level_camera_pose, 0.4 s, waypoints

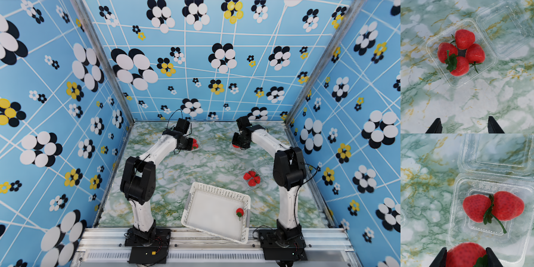R 229 819 592, -9 93 37, 94 20 -27, 37. L -76 772 544, 16 89 43, 98 -9 -19, 46. Camera 900, 0 77 64, 100 0 0
R557705398491593537594520473037 L481693386516589543598491481046

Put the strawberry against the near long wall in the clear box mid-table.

R558719400492593537594519472027 L481693386516589543598491481045
